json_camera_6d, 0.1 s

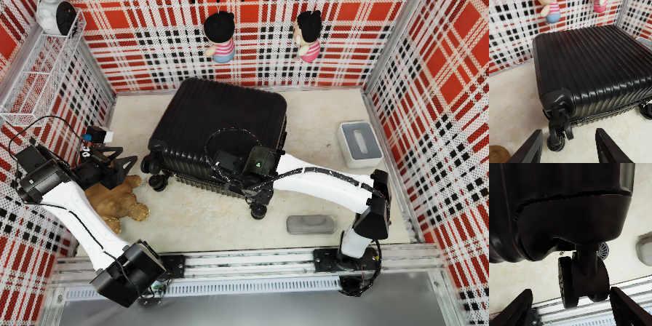R 11 76 799, -5 22 98, 94 33 -3, 78. L -311 -19 726, 50 -44 75, 84 45 -30, 48. Camera 930, -1 -50 -86
{"right": {"position": [0.011, 0.076, 0.799], "rotation": [0.332, -0.917, 0.220, 0.942, 0.335, -0.025], "gripper": 0.078}, "left": {"position": [-0.311, -0.019, 0.726], "rotation": [0.209, -0.777, -0.594, 0.841, 0.453, -0.296], "gripper": 0.048}}

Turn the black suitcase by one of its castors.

{"right": {"position": [0.016, 0.086, 0.816], "rotation": [0.311, -0.924, 0.223, 0.950, 0.300, -0.085], "gripper": 0.079}, "left": {"position": [-0.312, -0.020, 0.725], "rotation": [0.208, -0.778, -0.593, 0.842, 0.450, -0.296], "gripper": 0.049}}
